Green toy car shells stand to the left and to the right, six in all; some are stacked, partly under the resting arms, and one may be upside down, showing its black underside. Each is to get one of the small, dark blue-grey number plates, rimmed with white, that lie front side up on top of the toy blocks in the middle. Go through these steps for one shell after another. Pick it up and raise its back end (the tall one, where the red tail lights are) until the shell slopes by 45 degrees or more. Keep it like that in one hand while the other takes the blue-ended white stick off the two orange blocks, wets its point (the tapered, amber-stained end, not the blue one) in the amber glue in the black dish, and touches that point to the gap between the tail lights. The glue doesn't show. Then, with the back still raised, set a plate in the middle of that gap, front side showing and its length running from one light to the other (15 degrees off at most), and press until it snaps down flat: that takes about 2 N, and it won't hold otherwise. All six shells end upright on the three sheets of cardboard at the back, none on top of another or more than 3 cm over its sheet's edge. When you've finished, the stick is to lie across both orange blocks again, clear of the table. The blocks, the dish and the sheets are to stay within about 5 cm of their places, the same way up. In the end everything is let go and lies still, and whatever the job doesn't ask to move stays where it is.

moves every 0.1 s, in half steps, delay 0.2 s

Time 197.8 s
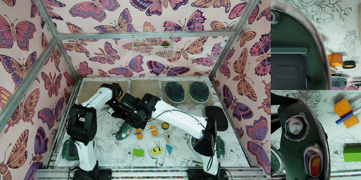C551 R495672333474596510589528464011 L488692350552581474544501590020

L503494498
R502502496 L503494498
R506502495 L503494498
R506502495 L503494498
R506502495 L503494498
R506504495 L502496499
R506504498
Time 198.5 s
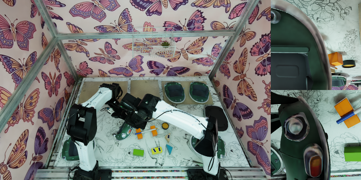C551 R495672332473596510589529464011 L488692350553581473544501590020

R506504498
R506504498
R506506498
R506504498
R506504498
R506506498
R506506498
R506506498
R506506498
R506500498
R508496497
R508496497
R508498497
R508498497499498496514
R508498497499498496514
R508498497499498496513
